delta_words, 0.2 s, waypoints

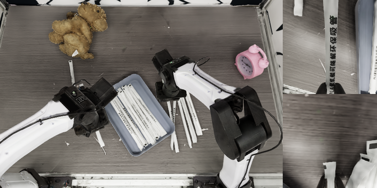R 103 830 266, 0 100 -3, 100 0 10, 8. L -152 751 142, -1 100 -2, 92 2 38, 8. Camera 843, 0 95 32, 100 0 0

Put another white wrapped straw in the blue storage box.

R close 2 L right 34 up 2 near 10 ccw 5 close 1
